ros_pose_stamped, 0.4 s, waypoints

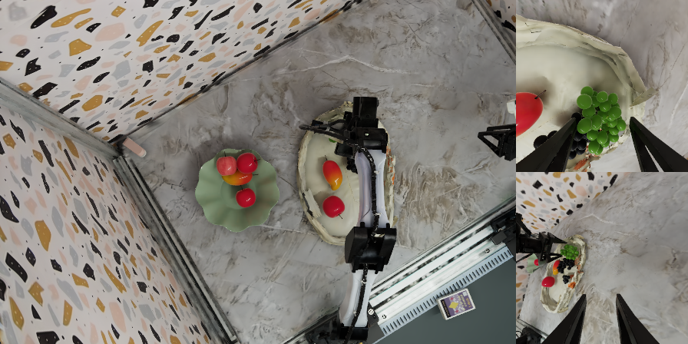R 261 -260 172, 68 34 -64, -4 -86 -50, 38. L 450 27 64, 24 -8 -97, 70 -68 23, 70. Camera 335 385 1430, 11 -7 -99, -50 -86 0
right_pose: {position: {x: 0.2608, y: -0.2597, z: 0.1723}, orientation: {x: -0.900, y: 0.115, z: -0.351, w: 0.233}}
right_gripper: {position: 0.0380}
left_pose: {position: {x: 0.4498, y: 0.0265, z: 0.0644}, orientation: {x: 0.911, y: 0.392, z: 0.095, w: 0.084}}
left_gripper: {position: 0.0699}

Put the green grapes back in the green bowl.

right_pose: {position: {x: 0.2607, y: -0.2596, z: 0.1724}, orientation: {x: -0.900, y: 0.114, z: -0.350, w: 0.234}}
right_gripper: {position: 0.0381}
left_pose: {position: {x: 0.4561, y: 0.0245, z: 0.0430}, orientation: {x: 0.911, y: 0.392, z: 0.095, w: 0.084}}
left_gripper: {position: 0.0686}
